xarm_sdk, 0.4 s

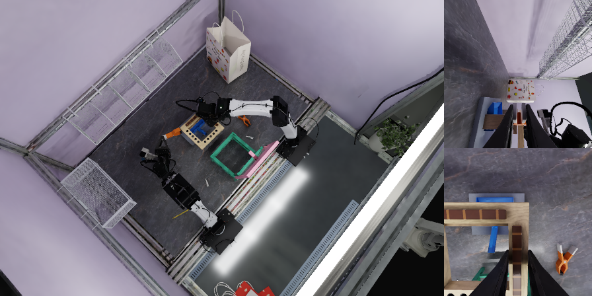R 384 -73 134, 33 -2 -94, -6 -100 0, 28. L 494 168 117, 73 -68 -1, 1 -1 100, 17. Camera -11 290 1498, 18 -20 -96, -74 -67 0
right.set_servo_cartesian([384.1, -72.5, 134.4, 179.9, -19.4, -3.2])
right.set_gripper_position(259)
left.set_servo_cartesian([493.7, 168.0, 117.1, 90.8, -0.1, 46.8])
left.set_gripper_position(163)

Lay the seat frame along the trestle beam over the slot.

right.set_servo_cartesian([384.1, -72.5, 134.4, 179.8, -19.3, -3.2])
right.set_gripper_position(0)
left.set_servo_cartesian([487.4, 158.5, 116.9, 90.8, -0.1, 47.0])
left.set_gripper_position(0)
